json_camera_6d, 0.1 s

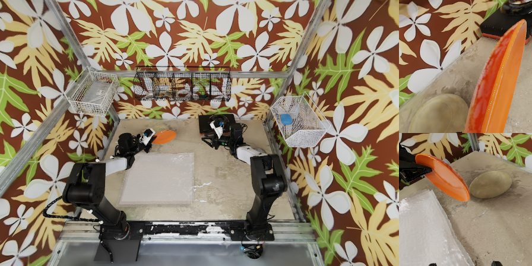R 31 25 897, -91 -15 39, 41 -49 77, 39. L -264 24 936, 54 -43 72, 71 70 -10, 6. Camera 906, 0 -63 -78
{"right": {"position": [0.031, 0.025, 0.897], "rotation": [-0.080, -0.858, -0.507, 0.411, -0.492, 0.768], "gripper": 0.039}, "left": {"position": [-0.264, 0.024, 0.936], "rotation": [0.463, -0.566, -0.682, 0.705, 0.702, -0.104], "gripper": 0.006}}

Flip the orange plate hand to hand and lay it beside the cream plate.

{"right": {"position": [0.035, 0.030, 0.894], "rotation": [-0.093, -0.859, -0.504, 0.428, -0.492, 0.759], "gripper": 0.040}, "left": {"position": [-0.327, -0.012, 0.950], "rotation": [0.768, -0.312, -0.559, 0.553, 0.764, 0.333], "gripper": 0.000}}
